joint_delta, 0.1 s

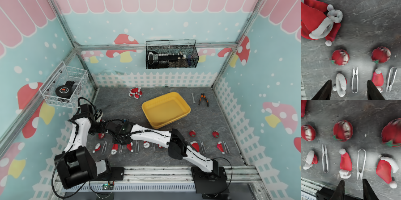R joints 73 144 137 -62 2 73, 177 239 94, 16 32 -93, 1 -95 -33, 25. L joints 18 74 54 -58 3 19, 237 375 122, 20 1 -98, 0 -100 -1, 50. Camera -121 42 884, 63 0 -78, -1 -100 0

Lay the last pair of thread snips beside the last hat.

R501489499506499501499 L500500500500500500501
